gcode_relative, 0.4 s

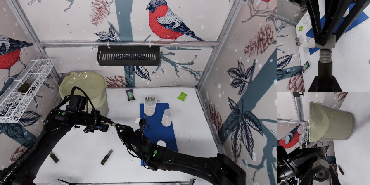R 255 65 255, 72 66 -20, -8 -21 -97, 26. L 293 128 245, 26 -70 -66, -74 30 -61, 21. Camera -83 -33 894, 67 0 -75, 0 -100 0

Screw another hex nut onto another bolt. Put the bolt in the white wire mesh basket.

T1 G91 G1 X0.0 Y-0.3 Z-0.2 A0.0 B0.2 C-0.3 S0.0
T2 G91 G1 X-0.1 Y-0.6 Z-0.3 A0.0 B-0.1 C-0.1 S0.0
